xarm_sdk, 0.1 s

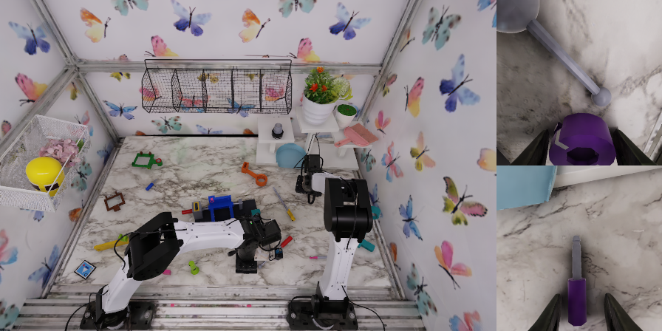R 467 -332 15, 47 -13 -87, -26 -97 1, 41. L 158 -76 19, 1 0 -100, -100 0 -1, 65. Camera -125 -75 881, 63 -1 -77, 0 -100 1
right.set_servo_cartesian([467.0, -331.9, 15.5, 179.5, -29.5, -14.7])
right.set_gripper_position(366)
left.set_servo_cartesian([158.3, -76.0, 18.8, -179.6, 0.2, -89.9])
left.set_gripper_position(574)

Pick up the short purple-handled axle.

right.set_servo_cartesian([474.1, -330.2, 16.4, 180.0, -30.3, -14.0])
right.set_gripper_position(369)
left.set_servo_cartesian([158.3, -75.9, 18.8, -179.6, 0.2, -89.9])
left.set_gripper_position(572)
